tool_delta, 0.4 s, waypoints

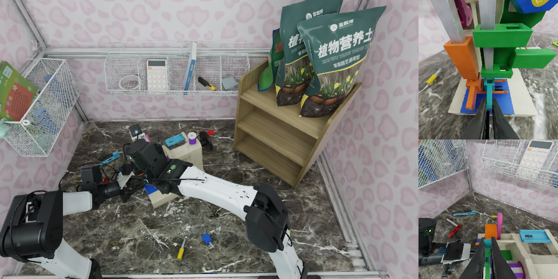R -224 622 481, -45 42 79, 87 -1 50, 10. L -261 802 464, 79 38 49, 52 2 -85, 8. Camera 879, -1 77 64, 100 1 0

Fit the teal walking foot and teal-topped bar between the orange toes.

R483500508500499500490 L502501502500500500492
